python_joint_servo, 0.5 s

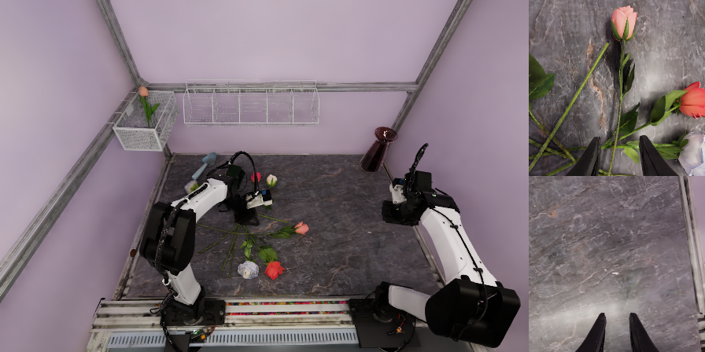R joints -12 66 58 -58 0 -3, 259 -362 173, 40 -8 -91, -18 -98 1, 24. L joints -20 97 69 -52 31 55, 287 108 114, -5 -54 -84, -97 -17 16, 36. Camera -154 86 866, 66 -2 -75, -1 -100 1
right.servo_j([-0.218, 1.150, 1.018, -1.012, 0.002, -0.052])
right.gripper.move(0.024)
left.servo_j([-0.351, 1.692, 1.211, -0.915, 0.544, 0.953])
left.gripper.move(0.036)

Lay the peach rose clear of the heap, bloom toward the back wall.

left.servo_j([-0.401, 1.782, 1.218, -0.928, 0.540, 1.059])
left.gripper.move(0.035)
